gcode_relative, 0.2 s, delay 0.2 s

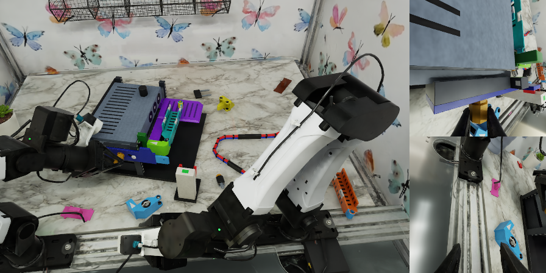R -24 34 91, 34 77 -54, 88 -6 47, 50. L 180 115 102, 35 -65 -67, -22 -75 62, 20. Camera -307 -70 685, 69 -6 -72, -10 -100 -1

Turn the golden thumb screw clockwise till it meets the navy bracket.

T1 G91 G1 X0.0 Y0.0 Z0.0 A0.0 B0.0 C0.0 S49.6
T2 G91 G1 X-0.6 Y-0.4 Z0.4 A7.5 B-2.2 C0.0 S0.0
